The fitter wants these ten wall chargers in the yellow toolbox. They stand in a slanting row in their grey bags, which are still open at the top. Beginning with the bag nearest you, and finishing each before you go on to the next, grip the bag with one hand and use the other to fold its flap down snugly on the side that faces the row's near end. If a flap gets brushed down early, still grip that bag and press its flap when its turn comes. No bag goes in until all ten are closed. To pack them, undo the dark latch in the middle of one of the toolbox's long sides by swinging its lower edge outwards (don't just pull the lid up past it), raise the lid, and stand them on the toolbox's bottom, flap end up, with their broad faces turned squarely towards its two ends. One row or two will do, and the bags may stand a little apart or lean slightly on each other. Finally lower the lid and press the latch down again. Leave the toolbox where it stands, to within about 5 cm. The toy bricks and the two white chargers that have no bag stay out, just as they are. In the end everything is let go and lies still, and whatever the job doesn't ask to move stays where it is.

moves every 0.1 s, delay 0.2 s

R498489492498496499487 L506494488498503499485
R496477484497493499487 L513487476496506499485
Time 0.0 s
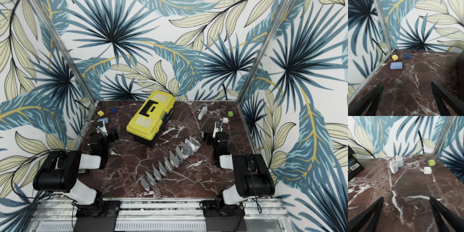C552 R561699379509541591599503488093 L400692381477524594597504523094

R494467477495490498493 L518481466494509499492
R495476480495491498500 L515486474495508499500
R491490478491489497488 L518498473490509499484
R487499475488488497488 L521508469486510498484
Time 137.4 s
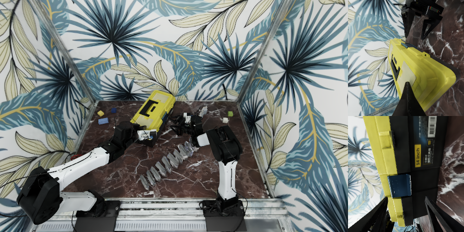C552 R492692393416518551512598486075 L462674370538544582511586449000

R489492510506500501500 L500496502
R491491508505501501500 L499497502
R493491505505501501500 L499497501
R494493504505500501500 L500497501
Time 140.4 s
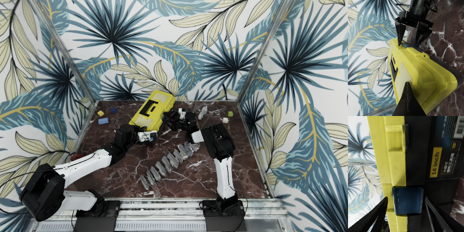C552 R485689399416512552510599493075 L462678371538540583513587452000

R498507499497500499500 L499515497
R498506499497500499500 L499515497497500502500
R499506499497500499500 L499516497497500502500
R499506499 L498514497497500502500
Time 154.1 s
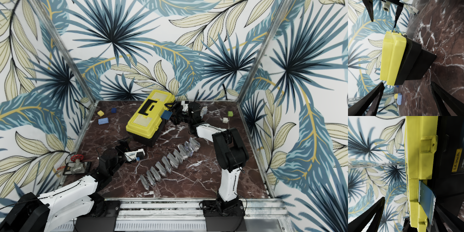C552 R488671398417517553513598488087 L447688352538530587523588459092

R491464500502499502500 L503441516528500484500
R492466500503499502500 L503449514525500486500
R491468500502500502500 L505457514521501488500
R491478500 L506455514519501490500
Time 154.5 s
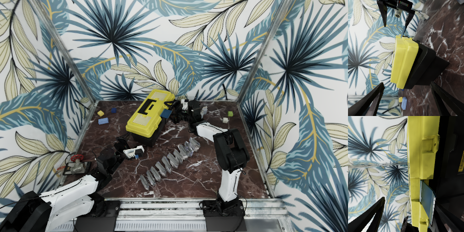C552 R487663399416515552512599490087 L448684356540519590530590468092

R492484501 L506451515520500490500
R491483501 L506452512518500491500
R491483500 L505450510518500491500
R492484500 L504451507518500491500
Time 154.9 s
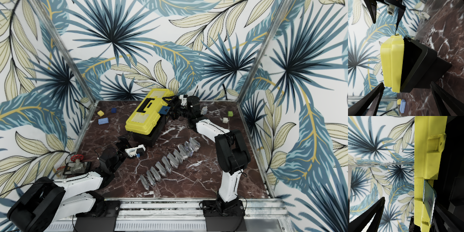C552 R486659399416515552512599490087 L448685358540517590531590469092

R492485500 L503454506517500492500
R493487499 L503456506516500492500
R493487499 L503458505515500493500
R493486500 L502461505514500493500
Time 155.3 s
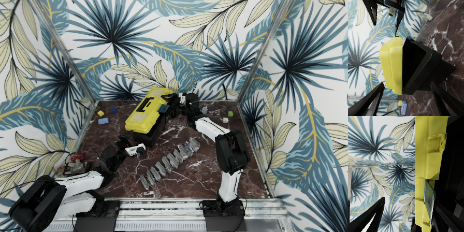C552 R484655400417516553512599489087 L449682359541514590533590472092

R493485500 L501468503512500494500
R494487500 L501475501510500495500
R495490499 L500482500507500497500
R496492499 L500487500505500498500
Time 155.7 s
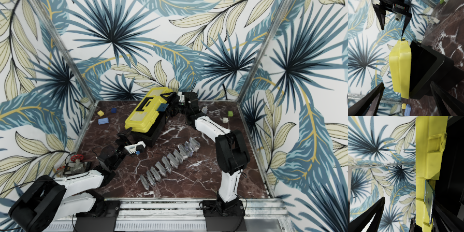C552 R483654400417516553512599488087 L449676360541506591536591478092

R496492499 L500493500
R496492499 L500496500
R496492499
R496493499
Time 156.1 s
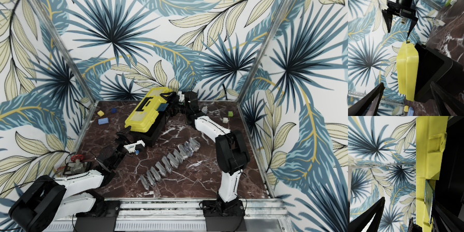C552 R483653400417516553512599488087 L450673360541500591538591483092

R497494499
R498496499
R498497499
R499497499
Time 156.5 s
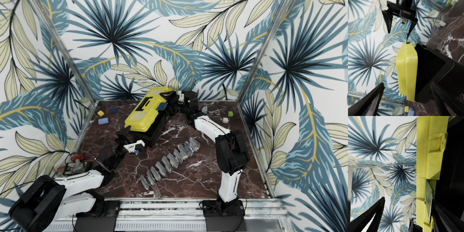C552 R482652401417516553512599489087 L450672360541499591539591483092

R499498499
R499498499
R499499499
hold
hold
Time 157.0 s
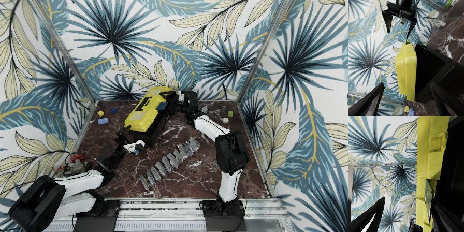C552 R482652400417515553511599490087 L450672360541499591539591483092

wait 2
L504501510499500500500
L507500518
L507501520499500499500
L506502518
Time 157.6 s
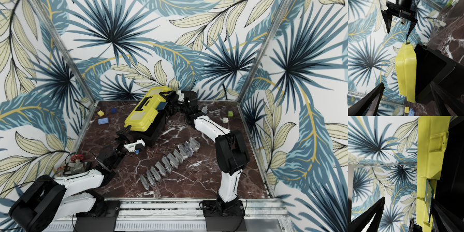C552 R482651400417514553511599490087 L450672361541499591539591483092

L504500514
L504498513
L503498512
L502499509
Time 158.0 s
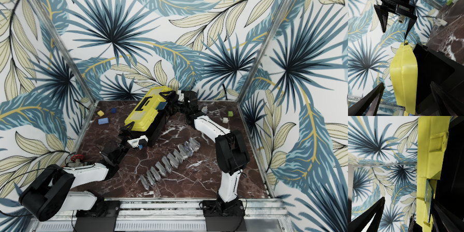C552 R482651400416514553511599490087 L453672367541501591538591482092

L502500508
L502500508
L502500509
L502500509
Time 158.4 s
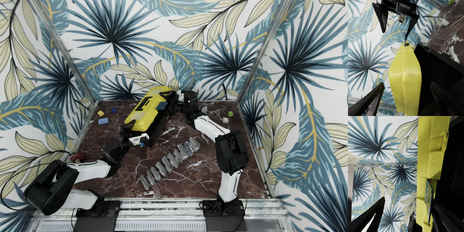C552 R482651400416514553511599490087 L454672370541501591538591482092

L501501506
L500501504
L499501502
L499501502
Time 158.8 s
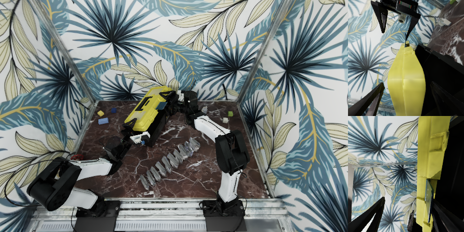C552 R482651400416514553511599490087 L455672372542500591538591482092

L499501502
L499502502
hold
hold
hold
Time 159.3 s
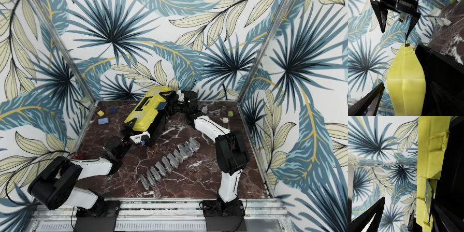C552 R482651400416514553511599490087 L455672372541500591538591482092

hold
L500501500499500500460
L500501500499500500460
L500501500499500500467
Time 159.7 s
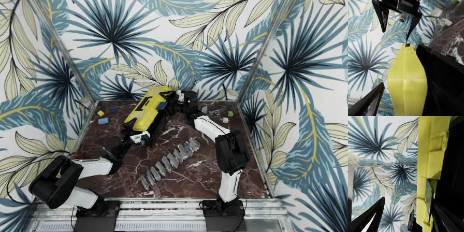C552 R482651400416514553511599490087 L455672372541499591540590483083

L500502499499500501487
L501505499498501501493
L501505499498501501495
L501505498498501501495
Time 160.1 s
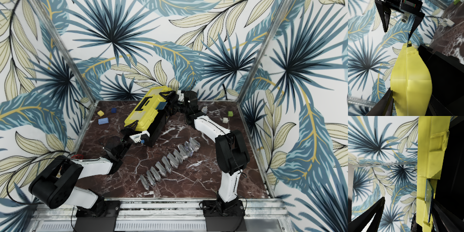C552 R482651400416514553511599490087 L455671373541498591541590484046

L501505498498501501495
L499502499497501499505
L497499500496501496500
R514503495 L493494502494501490500
R528504490 L490490504493500486500
R540505487501501498500 L485484506491500479500
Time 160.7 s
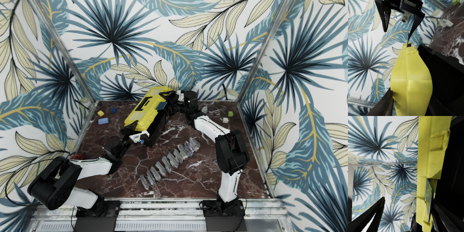C552 R482651399415514552510599491087 L454671373542499591542589481046

R547502490503502497500 L482482508490500475500
R545503493507501494494 L479482509489500473500
R541508492509500491494 L479482510488500472500
R538512493511499487489 L478484510488500471500
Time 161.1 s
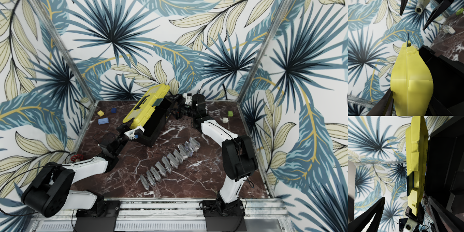C552 R492652394416514552511599492086 L450666374542500591555579475046

R538515494513498483492 L477486510488500470500
R538517495515498480487 L476488511488500470500
R538520495515498478491 L475490511488500470500
R537523493515498477487 L475493511488500470500
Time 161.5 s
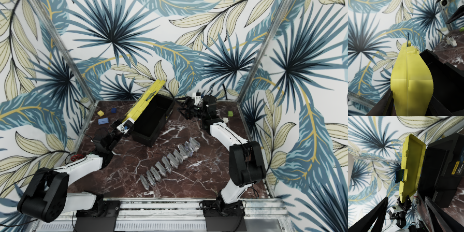C552 R504651391417515553522597506073 L443661378542500591573560467046

R537524493515498477491 L475495511488500470500
R537525493515498476487 L474498511488500471500
R538524493515497476491 L474500512488500471500
R538524493515497476487 L474503512488500471500
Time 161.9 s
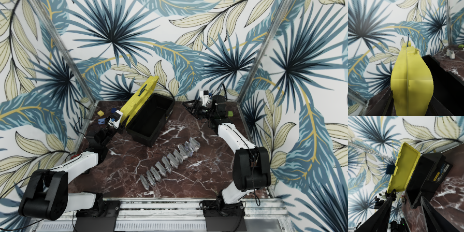C552 R515653389419522555541588525056 L435658381542499591585535461046

R538523492515497477491 L475505512488501471500
R538522491515497477487 L479507510489501474500
R537522490515497477491 L483508508491501478500
R537522490515497477487 L488507506493500483500
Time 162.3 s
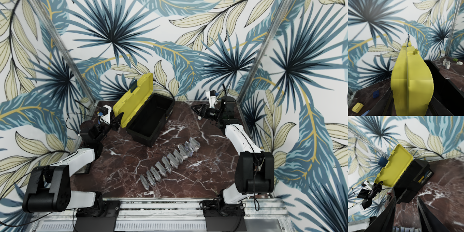C552 R527656388424528559558571541040 L426658385541499591591507459046

R537523490514497478491 L491507505494500486500
R537523490514496478487 L496505503496501491500
R537522490514496478491 L499504502497501494500
R525519491508497484495 L501503502499501497500
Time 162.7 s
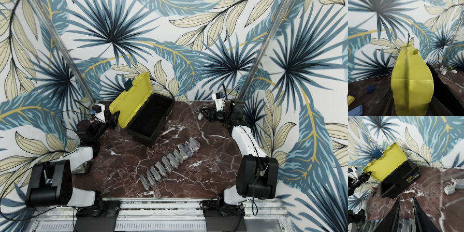C552 R538658386430532564570547554023 L422659387540499592591489460045

R522518491507497485492 L502503501
R520517491506497487492 L502502501
R522517491506498488500 L502502501
R518516492502499491500 L502502501
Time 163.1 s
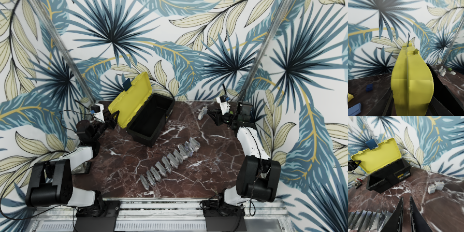C552 R547660385434535567575524561010 L421659387539500592591486461045

R514515492501499493492 L501502501
R512514492500499494492 L502502501
R513514493500499494500 L502502500
R513514493499500495500 L502502500
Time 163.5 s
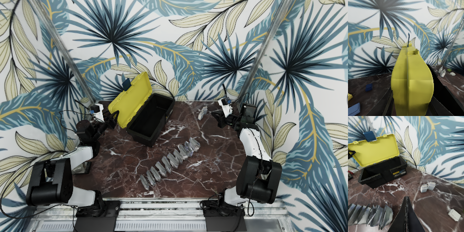C552 R552662383437536569576509564000 L420659388539499592591484461045

R511514493499499496500 L502502500
R511514493498500496500 L502502500
R511514493498500496500 L502501499
R509513493497500498500 L502502499
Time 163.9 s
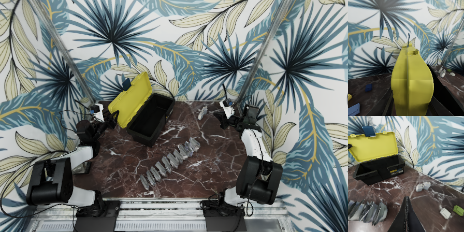C552 R555663383439536571576501565000 L420659388539499592591484461045

R506513493495500500500 L501502499
R503512493494500501500 L501502499
R502512494493501501500 L501501499
R503512494493501502500 L501501500
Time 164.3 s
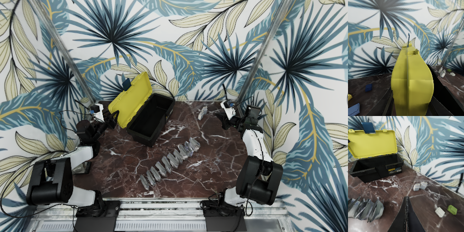C552 R557663383440536571575496566000 L420659388539499592591484461045

R503512494493501502500 L501502500
R503510495494501502500 L501501500
R501508496495501501500 L501501500
R500506498497500501500
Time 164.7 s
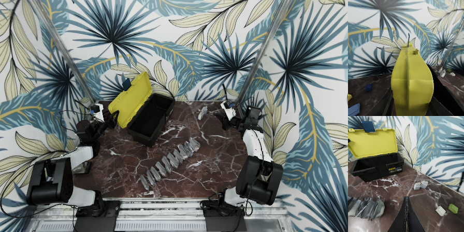C552 R557664382440537571576498566000 L420659388539499592591484461045

R500504499
R500502500
hold
hold
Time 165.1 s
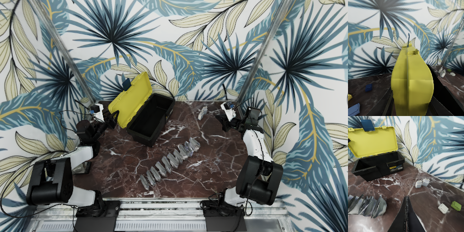C552 R557666381439539569576501565000 L420659388539499592591484461045

hold
hold
hold
hold
